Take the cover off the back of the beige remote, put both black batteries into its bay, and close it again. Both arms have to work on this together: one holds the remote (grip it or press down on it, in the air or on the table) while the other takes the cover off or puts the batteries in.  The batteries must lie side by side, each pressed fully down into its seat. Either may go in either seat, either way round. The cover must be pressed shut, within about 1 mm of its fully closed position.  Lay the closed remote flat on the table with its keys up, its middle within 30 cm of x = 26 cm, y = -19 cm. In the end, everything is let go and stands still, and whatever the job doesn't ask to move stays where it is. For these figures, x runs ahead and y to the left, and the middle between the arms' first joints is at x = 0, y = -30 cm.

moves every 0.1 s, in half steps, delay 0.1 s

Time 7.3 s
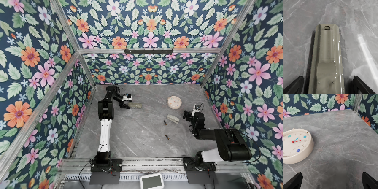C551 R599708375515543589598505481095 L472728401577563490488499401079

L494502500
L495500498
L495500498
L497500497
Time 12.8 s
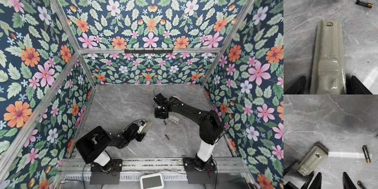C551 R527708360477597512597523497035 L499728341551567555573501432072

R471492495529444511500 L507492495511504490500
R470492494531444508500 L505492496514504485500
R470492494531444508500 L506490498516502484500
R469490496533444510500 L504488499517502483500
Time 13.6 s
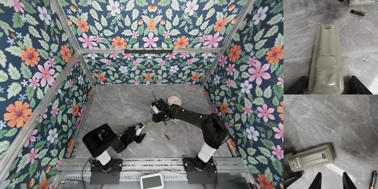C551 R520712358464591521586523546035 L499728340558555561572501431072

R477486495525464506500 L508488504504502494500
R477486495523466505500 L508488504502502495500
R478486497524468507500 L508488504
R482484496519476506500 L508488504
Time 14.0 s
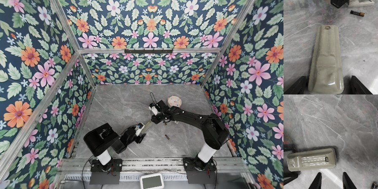C551 R517713358460588524578518560035 L499728340558554561572501431072

R487482494513482506500 L508488504
R488478496508488506500 L508488504
R490478497506492504500 L506488504
R492480496504494505500 L506490504
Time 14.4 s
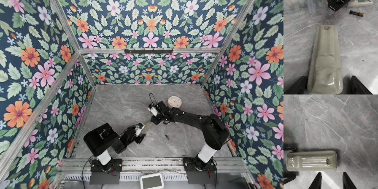C551 R516713358458587526573516566035 L500727340559554561572500430072

R494480494504494505500 L506490504
R494482494503494503500 L504490505
R496490495 L504490505
L502490506
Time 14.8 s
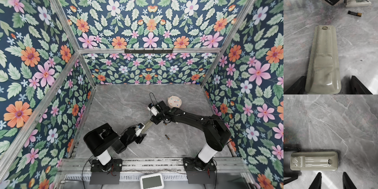C551 R515710358456586527571516568035 L500727339560554560571500429072

R501504497 L503490508
R502504499 L500492506
R502504499 L502496506
R502504499 L500496506
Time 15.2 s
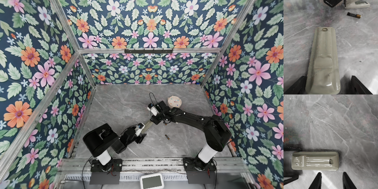C551 R515710358455585527571516569035 L501727340560553560571500429072

R502504499 L501496504
R502504499 L501498502
hold
R502504499
R502504499
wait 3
R490514501 L494504506
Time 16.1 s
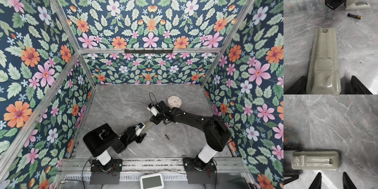C551 R515710358455586526571516569035 L501726340560553560571500429072

R478526504 L491508512502498499500
R480526503 L493508509
R475528507 L495508504
R477520512
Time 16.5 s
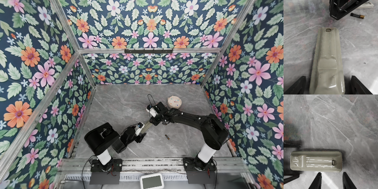C551 R513714356456587524570516570035 L500727341559552561572500431072

R475520513
R479520512503502503500 L499504498
R482518510 L499506496
R487514511 L497506497
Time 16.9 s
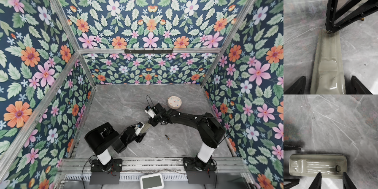C551 R511717356456587523569516571035 L500726342559551562572500431072

R490516508505504502500 L499506496
R491520505 L499504496
R493524505 L498504494
R496520506 L499504496
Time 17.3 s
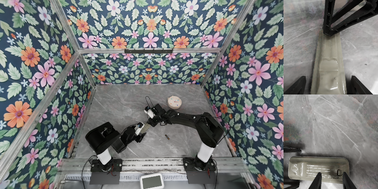C551 R509718356454586524568517571035 L500727342559551562572500430072

R498514507 L499504496
R498510507 L497504497499500503460
R498508507 L497504497499500503460
R500508506 L497502499498500501460
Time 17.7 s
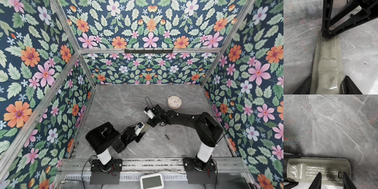C551 R509719356454586524568517571035 L500727341560551562571501430051

R499510504 L497502499498498501460
R501508504 L497502499498498501460
R501506502 L497502499498498501460
hold
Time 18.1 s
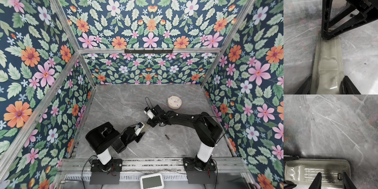C551 R509720357455586525569516570035 L500727341560551561571501430049

hold
hold
hold
hold
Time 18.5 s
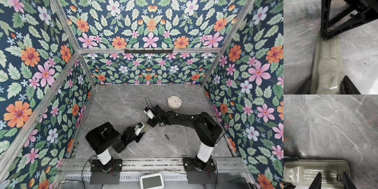C551 R509720357455585526570516570035 L500727341560552561571501430049

hold
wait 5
R501506497
R502512495
R502516493
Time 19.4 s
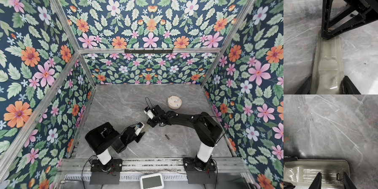C551 R509721357455586526570516570035 L500727341560552561572500430049

R500516494498498501500
R497508499
R499506498
R501506497
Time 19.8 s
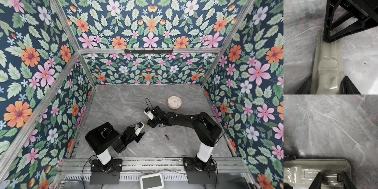C551 R509722356455585526570516570035 L500727341560552561572500430049

R503506497
R503506497
R503506497
R503504497
R503504497
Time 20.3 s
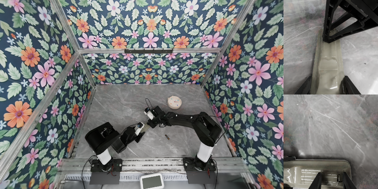C551 R509722356455585526569516570035 L500727341560552561572500430049

R503504497
R503504497
R503504497
R502504495
R502504495
R497504491
R493504487
R490504484
R487504481
R486504477
R485504476
R485504476
R485504476
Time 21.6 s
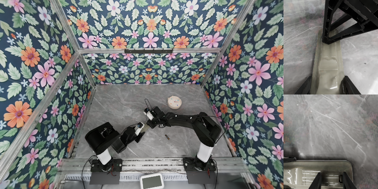C551 R508722356456585528570514570035 L500727341560552561572500430049

R485504476
R485504476496496501500
R488500479494496502500
R495498485494496500500
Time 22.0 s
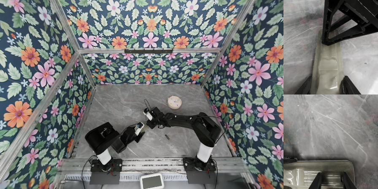C551 R508722356456585529571513569035 L500727341559552562572500431049

R497496486494496500500
R499494490494496500500
R499490492494496500500
R500488494494496500500
R500488494494496502500
R500488494494496502500
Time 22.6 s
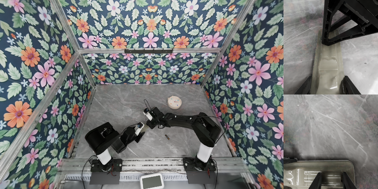C551 R508722356457585529571513569035 L500727341559552562572500430049

R500488494494496502500
R500488494494496502500
R500488494494496502500
R500488494494496502500
R498488494
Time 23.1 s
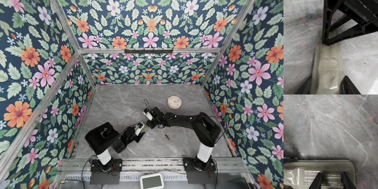C551 R508722355457586527571514569035 L500727341560552561572500430049

R497490497
R495490498
R496490499
R496490499
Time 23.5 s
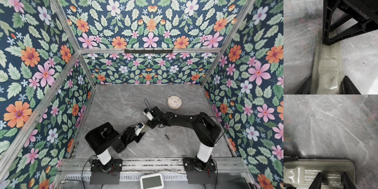C551 R508722355457587525571515569035 L500727341560552561571500430049

R494490500
R494490500
R495488504
R496486506
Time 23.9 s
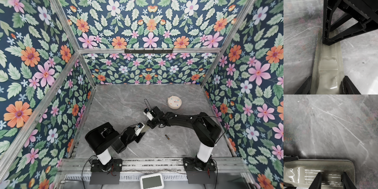C551 R508722355457587525570515569035 L500727341560552561571500429049

R496486506
R494488508 L497502503
R494488508 L497500503
R494488508 L497502503
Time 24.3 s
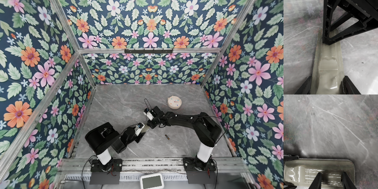C551 R509722354457587524570516570035 L500727341561552560571500429049

R494488508 L497502503
R493488509506500504500 L497502503
R493488509506500504500 L495500504
R493490509 L495502504
R493490509 L495502504
R493492509 L497500503
R494492508 L497502503
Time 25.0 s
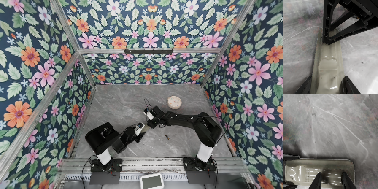C551 R509721354457587524570516570035 L500727341561552560571499429049

R494496508 L497502503
R498502505
R499506504
R501508502
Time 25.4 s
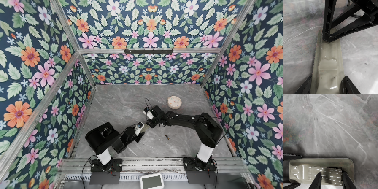C551 R508720355454585525569516570035 L500727341559552562572500431049

R503508501 L503500497
R503508501 L503500497
R503508501 L503500497
R503508501 L503500497
R503508501 L503500497
R503508501 L503500497
R503510503 L503500497
R506514504 L503500497
R509516507 L503500497
R512518509 L503500497
R517516513 L503500497
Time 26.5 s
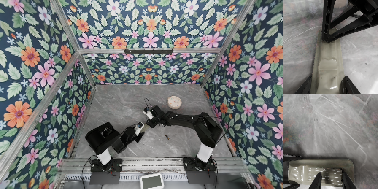C551 R507720356454585526569516571035 L500727342559552562573500431049

R523512517
R532506525
R538502531
R539482533500506494500
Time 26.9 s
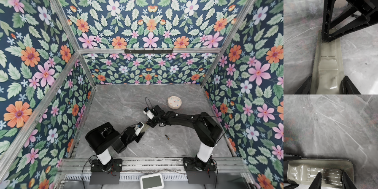C551 R508720356452585523567518572035 L500727342559552562573500431049

R538464529502506493500
R526460520493518492515
R524460515485530493515
R524468513478542491508
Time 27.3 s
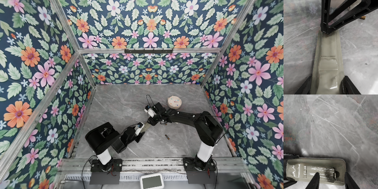C551 R509717359453586521568520570045 L500727342559552562573500431049

R526482508473550490500
R530496506470556487500
R536510504467558484500
R533518503467560480500
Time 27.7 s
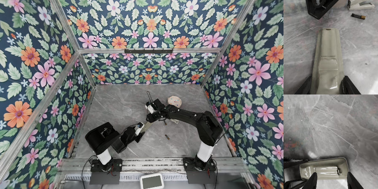C551 R509712360455587519579529554049 L500727342559552562572500431049

R535518503467560480500
R535514503471562478500
R536512504473562478500
R536510504475562477500
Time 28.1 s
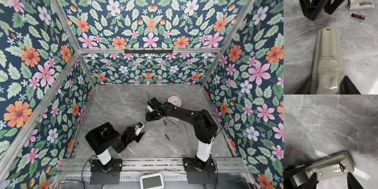C551 R509713359462592513590533528049 L500727342559552562572500431049

R537512504475562477500
R539512503476562474500
R539512503475562473500
R539512503477562472500
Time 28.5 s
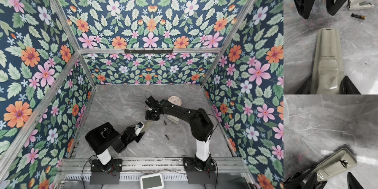C551 R509713359469595509595531501049 L500727342559552562572500431049

R540512501479562471500
R544512499480562469500
R544510499482562468500
R545508501484562467500
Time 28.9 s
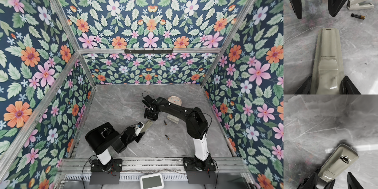C551 R509714359476597505593524474049 L500727341559552562572500431049

R547510500484562465500
R547510500485562465500
R548510498485562463500
R546518492487556464500
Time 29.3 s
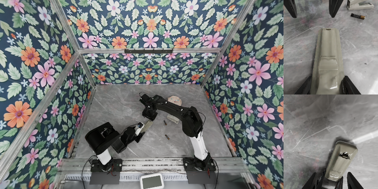C551 R509714358484599501584514448049 L500727341559552562572500431049

R543524489491546467500
R545524490496534470500
R542522494499524473500
R540520499502516476500
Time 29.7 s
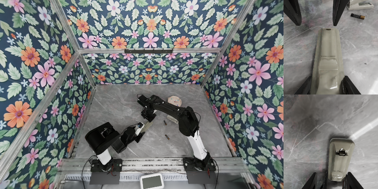C551 R508716356489599498574507433049 L500727341559552562572500431049

R539524501503512478500
R539528501503508478500
R538534499503506478500
R540532501502506476500
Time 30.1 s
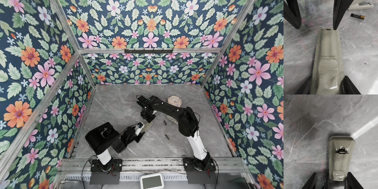C551 R507716355489599498572506431049 L500727341559552562572500431049

R543528502502506476500
R544522506503506478500
R545518507503506478500
R545518507503506478500
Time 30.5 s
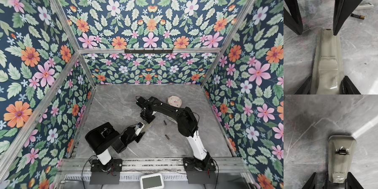C551 R507718355490599498572506431049 L500727341559552562572500431049

R546518505503506478500
R544516504501506478500
R535512503500504483500
R522506503500502489500
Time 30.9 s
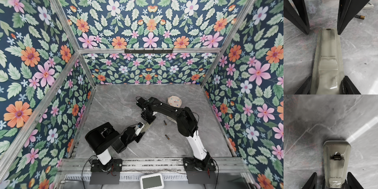C551 R510720354496600498571502430049 L500727341559552562572500431049

R512500504
R506498504
R503498503
hold
